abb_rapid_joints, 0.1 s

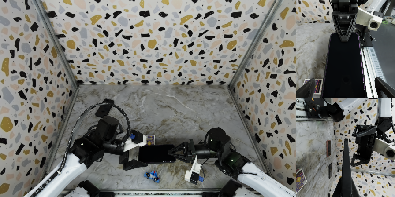R joints 38 47 28 2 -52 -102, 126 -42 246, 1 98 -18, 1 18 98, 8. L joints -33 52 48 -39 48 33, 126 68 255, -1 -89 -45, -100 0 1, 91. Camera -138 62 889, 65 -1 -76, 0 -100 1
T_ROB_R: MoveAbsJ [37.6,47.3,28.3,2.3,-51.9,-101.6], vmax, fine, tool0;
T_ROB_R: g_MoveTo 8.5;
T_ROB_L: MoveAbsJ [-33.4,51.8,48.4,-39.4,48.3,33.0], vmax, fine, tool0;
T_ROB_L: g_MoveTo 91.4;

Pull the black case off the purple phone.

T_ROB_R: g_MoveTo 0.0;
T_ROB_L: MoveAbsJ [-33.1,52.0,46.9,-37.7,48.7,33.3], vmax, fine, tool0;
T_ROB_L: g_MoveTo 92.4;
